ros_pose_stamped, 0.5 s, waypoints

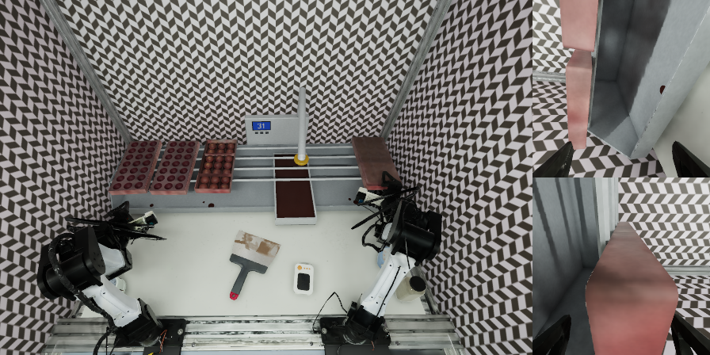R 470 -489 135, 100 -3 -1, 1 0 100, 85. L 371 452 99, 96 11 -26, -23 -22 -95, 86. Camera -112 -53 879, 64 1 -77, -1 -100 -1
right_pose: {position: {x: 0.4699, y: -0.4891, z: 0.1347}, orientation: {x: 0.512, y: 0.495, z: 0.487, w: 0.506}}
right_gripper: {position: 0.0849}
left_pose: {position: {x: 0.3711, y: 0.4524, z: 0.0991}, orientation: {x: -0.638, y: 0.471, z: -0.447, w: 0.413}}
left_gripper: {position: 0.0862}

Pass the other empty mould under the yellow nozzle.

right_pose: {position: {x: 0.4699, y: -0.4891, z: 0.1350}, orientation: {x: 0.512, y: 0.495, z: 0.487, w: 0.506}}
right_gripper: {position: 0.0859}
left_pose: {position: {x: 0.4570, y: 0.4775, z: 0.1383}, orientation: {x: -0.513, y: 0.488, z: -0.489, w: 0.510}}
left_gripper: {position: 0.0864}
